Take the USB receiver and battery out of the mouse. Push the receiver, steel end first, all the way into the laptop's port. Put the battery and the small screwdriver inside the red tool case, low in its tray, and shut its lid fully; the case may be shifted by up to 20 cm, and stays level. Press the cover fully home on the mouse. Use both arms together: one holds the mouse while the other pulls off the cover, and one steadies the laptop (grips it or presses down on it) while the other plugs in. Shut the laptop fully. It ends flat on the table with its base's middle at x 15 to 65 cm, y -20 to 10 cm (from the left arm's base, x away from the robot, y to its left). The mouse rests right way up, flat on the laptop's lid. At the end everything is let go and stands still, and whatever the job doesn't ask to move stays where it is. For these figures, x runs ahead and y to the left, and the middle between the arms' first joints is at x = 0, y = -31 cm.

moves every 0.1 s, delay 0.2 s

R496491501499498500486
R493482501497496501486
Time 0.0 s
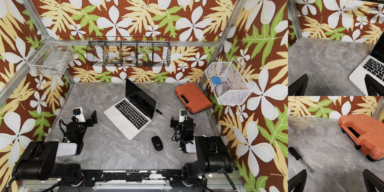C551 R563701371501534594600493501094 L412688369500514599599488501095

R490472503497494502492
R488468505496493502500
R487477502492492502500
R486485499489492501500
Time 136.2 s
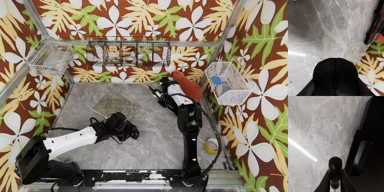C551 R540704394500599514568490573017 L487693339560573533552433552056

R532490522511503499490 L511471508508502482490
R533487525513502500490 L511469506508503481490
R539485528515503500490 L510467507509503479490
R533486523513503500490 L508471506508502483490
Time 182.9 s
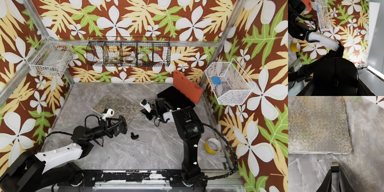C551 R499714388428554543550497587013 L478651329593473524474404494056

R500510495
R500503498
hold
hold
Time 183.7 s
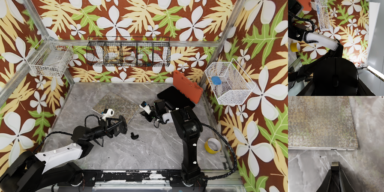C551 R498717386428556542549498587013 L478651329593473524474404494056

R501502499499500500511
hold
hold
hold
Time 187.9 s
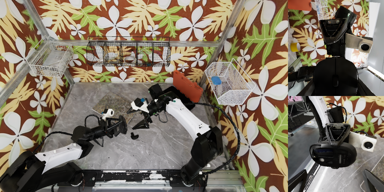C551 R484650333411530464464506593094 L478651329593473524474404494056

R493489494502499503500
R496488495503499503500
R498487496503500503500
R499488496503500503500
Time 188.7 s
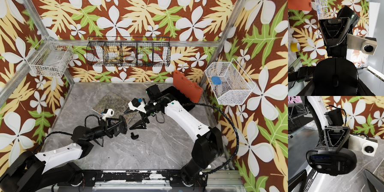C551 R481649332411528464465506593094 L478651329593473524474404494056

R500496499
R500497500
R500497500
R500497500
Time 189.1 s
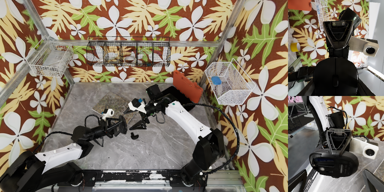C551 R481648331411528464464504593094 L478651329593473524474404494056

R500497500
hold
hold
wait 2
R496502499
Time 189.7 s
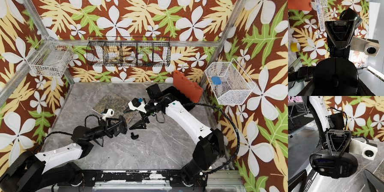C551 R481647331411528464464503593094 L478651329593473524474404494056

R492504498
R488506498
R488508499
R492508501
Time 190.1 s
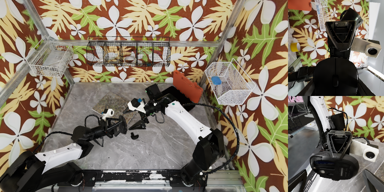C551 R480647330411527464463503593094 L478651329593473524474404494056

R493508503
R492508503
R491510501
R491510501
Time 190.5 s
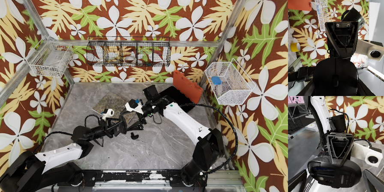C551 R477647329411526462462503592094 L478651329593473524474404494056

R493509503500503498500
R496507504501503499500
R498507504501503499500
R499507503500503498500
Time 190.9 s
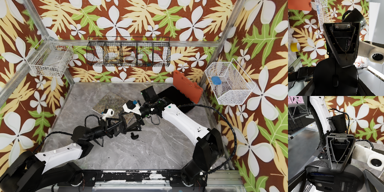C551 R475648328411526462462503592094 L478651329593473524474404494056

R499507503500502498500
R499507503
R499507503
R499507503
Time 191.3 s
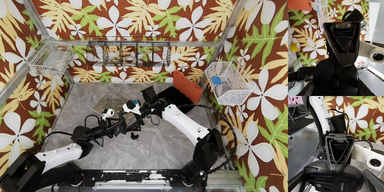C551 R475648328411526463462503592094 L478651329593473524474404494056

R499505503
R499504503 L500498500
R499504503 L500498499
R499504503 L500497499
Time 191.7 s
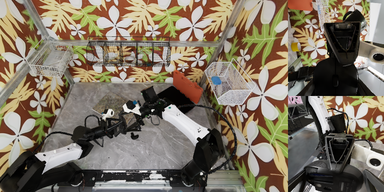C551 R475649329411526463463503593094 L478652330594474524474403495056

R499503502 L500498499
R499503502 L500498499
R499503502 L500497499
R499503502 L500498499
R499503502 L500498500
R499503501 L500498500
R499502501 L500498500
R499502501 L500498500
R501503502 L499498500
R503503503 L499498500
R504503503 L500498500
R506503503 L500498500
R505502502 L500498500
R504501501 L499498500
R504500500
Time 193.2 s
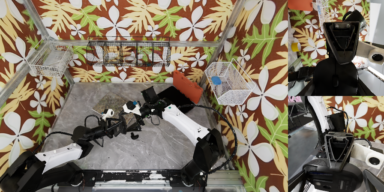C551 R475650329411528464463502593094 L478652330593474524474403495056

R503499500
R503499500
R503499499
R503498499
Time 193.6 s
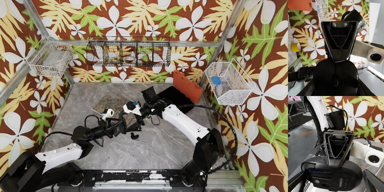C551 R475650329411528465463501593094 L478651330593474524474404495056

R502496498
R502495498
R502494498
R501494498 L501502501
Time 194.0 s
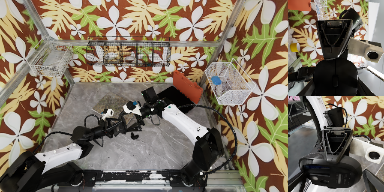C551 R475652330411529465464503593094 L478651329593473524473404494056

R501494497 L501502501
R500494497 L501502501
R500494498 L501502501
R500495499 L501502501
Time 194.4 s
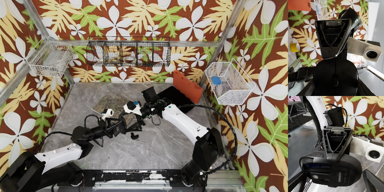C551 R476651330411529464464504593094 L478651329593473524473404494056

R500496499 L501502501
R500498499 L501502502
L501502501
L501502501
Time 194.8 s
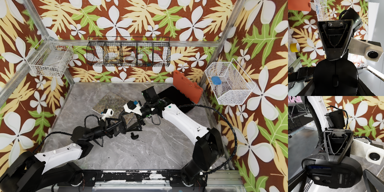C551 R476650330411527463463504593094 L478651329593473524473404494056

L500502501
hold
hold
hold
hold
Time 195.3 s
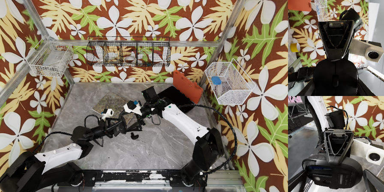C551 R476650330411527463463504593094 L478651330593473524474404494056

R499499500
R498499499
R497499499
R496499499
R497499500
R497500499
R498500499
R498501499
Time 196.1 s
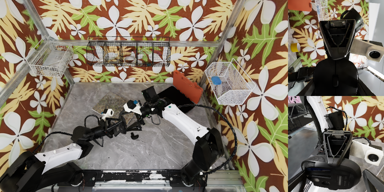C551 R475650330411527464463504593094 L478651330593473524474404494056

R498501499
R498501499
R498501499
hold
hold
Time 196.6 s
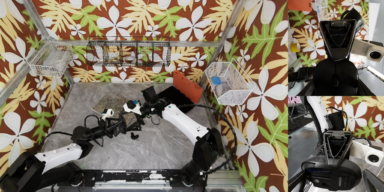C551 R475650330411527464463503593094 L478651330593473524474404494056

hold
hold
R499502500
R498503500
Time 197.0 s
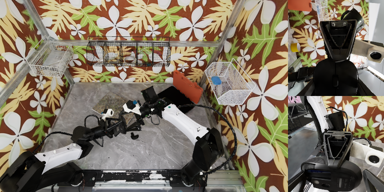C551 R475650330411527464463503593094 L478651330593473524474404494056

R498503500500501500460
R498503500501501500460
R498503501501501500460
R498503501501500500460
R498503501501500500460
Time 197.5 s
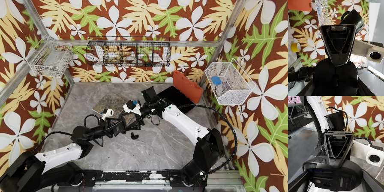C551 R475650329411527464464504593083 L477651330593473524474404494056

R498503501
R498503501
R498503501
R498503501
R498503501
R498503501
R498503501
R498503501
R499503501500498499490
R499502502500496499490
R500502502499495499490
R501502502498494499490
R503503501497493500490 L502502499
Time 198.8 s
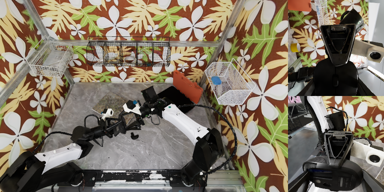C551 R475649329411527463463503593083 L477651330593473524474404493056

R504503501496492500490 L502502499
R505503500496492500490 L502502498
R506502500495492500490 L502502498
R505502499496494501490 L502502497499503501490
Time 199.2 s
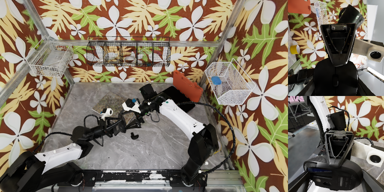C551 R475649330414529459458505591083 L477650331592472527473404493056

R504502498496496501490 L502502497
R504502498496498501490 L502502497
R502501499495498501490
R501500500495499501490
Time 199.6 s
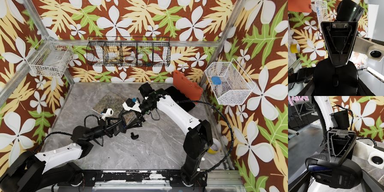C551 R476649330416529454453505588081 L477651330593473525473404494056

R500500501495499501490
R500499500496499501490
hold
R499498500 L499498500
